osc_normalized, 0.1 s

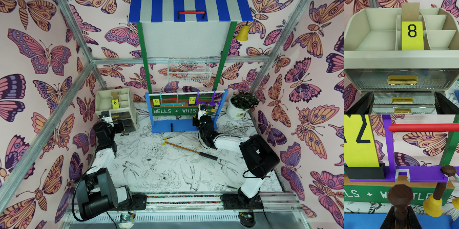R 471 -106 198, 98 6 -18, 6 -100 0, 12. L 399 414 222, 95 15 -26, 15 -99 0, 75. Camera -115 62 903, 63 0 -78, -1 -100 -1

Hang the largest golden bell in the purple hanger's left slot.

[0.012, 0.003, -0.003, 0.000, 0.000, 0.000, 0.87, 0.000, 0.000, 0.000, 0.000, 0.000, 0.000, -0.71]
